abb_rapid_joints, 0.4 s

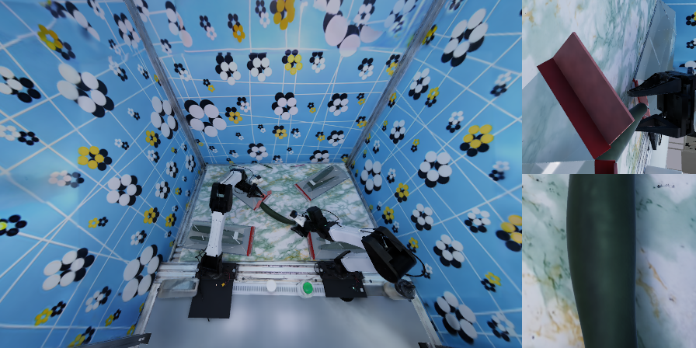R joints 30 76 20 5 -19 -23, 225 -115 28, 36 58 -73, 85 -52 0, 54. L joints -10 145 117 -84 67 31, 393 73 82, -33 -87 -36, -24 -29 93, 1. Camera -135 45 915, 65 3 -76, 1 -100 -4
T_ROB_R: MoveAbsJ [29.8,75.8,19.7,4.8,-19.4,-22.7], vmax, fine, tool0;
T_ROB_R: g_MoveTo 54.5;
T_ROB_L: MoveAbsJ [-10.4,144.5,117.3,-83.7,67.5,30.9], vmax, fine, tool0;
T_ROB_L: g_MoveTo 1.2;

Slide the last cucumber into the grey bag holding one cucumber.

T_ROB_R: MoveAbsJ [29.8,76.2,20.5,6.3,-18.9,-21.9], vmax, fine, tool0;
T_ROB_R: g_MoveTo 44.8;
T_ROB_L: g_MoveTo 0.0;
